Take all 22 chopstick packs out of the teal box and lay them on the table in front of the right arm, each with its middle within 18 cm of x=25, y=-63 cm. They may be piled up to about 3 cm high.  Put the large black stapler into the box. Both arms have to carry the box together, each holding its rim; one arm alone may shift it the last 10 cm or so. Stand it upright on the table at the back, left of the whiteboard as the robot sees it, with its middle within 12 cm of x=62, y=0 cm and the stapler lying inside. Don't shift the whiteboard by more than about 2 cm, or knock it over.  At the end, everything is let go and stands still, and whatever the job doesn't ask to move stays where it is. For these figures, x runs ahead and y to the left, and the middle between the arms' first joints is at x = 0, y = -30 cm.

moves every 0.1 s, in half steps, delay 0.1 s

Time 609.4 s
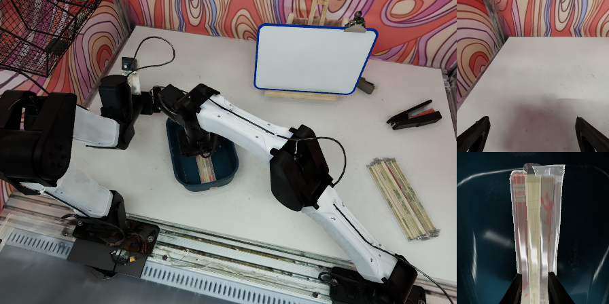C560 R475677352496599516598501522029 L431657396500538593600508497091

R503486497
R503484497
R503480497
R503476497
R503474497
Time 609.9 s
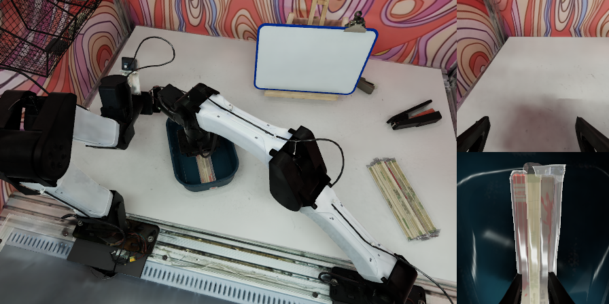C560 R475677352496599516598500522029 L431657396500538593600508497091

R503468497
R503464497
R503458497501500504500
R501454498502500508500
R501454498502500508500
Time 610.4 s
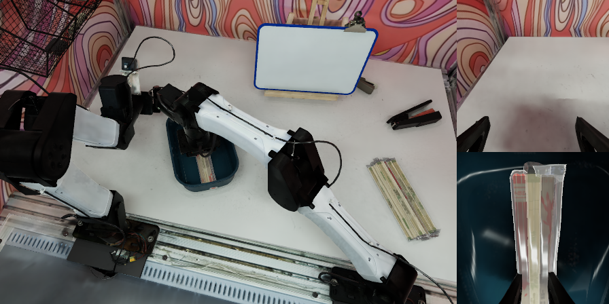C560 R475677352497599515598500522029 L431657396500538593600508497091

R502454500501500506500
R502456500501500506500
R502454500501500506500
R500454500503500505500
R500454500503500505500
